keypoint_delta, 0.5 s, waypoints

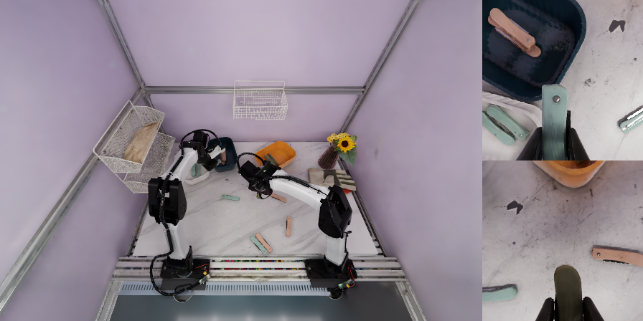R 94 758 447, 10 89 44, 95 4 -29, 23. L -147 743 572, 26 90 35, 69 9 -72, 23. Camera 885, 0 78 63, 100 0 0

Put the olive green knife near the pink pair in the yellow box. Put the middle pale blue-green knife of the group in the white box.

R570520649469496491425493527 L394522563470512464505520434
